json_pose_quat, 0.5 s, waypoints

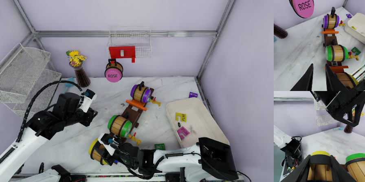R 119 108 212, 46 87 -19, 88 -47 -5, 44. L 257 150 266, 60 -35 -71, -51 -86 0, 29. Camera -126 -55 884, 64 -1 -77, -2 -100 0
{"right": {"position": [0.119, 0.108, 0.212], "rotation": [0.342, -0.672, -0.382, -0.535], "gripper": 0.044}, "left": {"position": [0.257, 0.150, 0.266], "rotation": [0.099, 0.893, -0.244, 0.365], "gripper": 0.029}}

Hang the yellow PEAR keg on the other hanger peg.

{"right": {"position": [0.107, 0.085, 0.296], "rotation": [0.339, -0.673, -0.362, -0.549], "gripper": 0.000}, "left": {"gripper": 0.030}}
